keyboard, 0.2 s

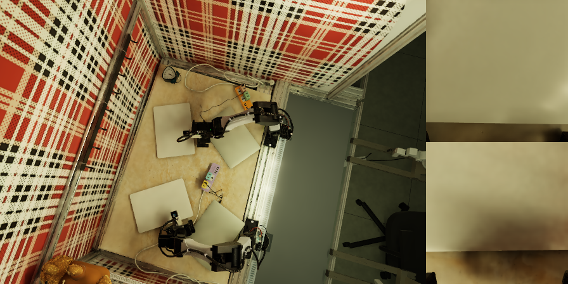R -89 1367 269, -49 87 -5, -12 0 99, 93. L -174 1390 -204, -11 94 32, 95 0 31, 93. Camera 1406, 0 98 17, 100 0 0

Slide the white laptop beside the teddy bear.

L> a1 r4 w4 l1
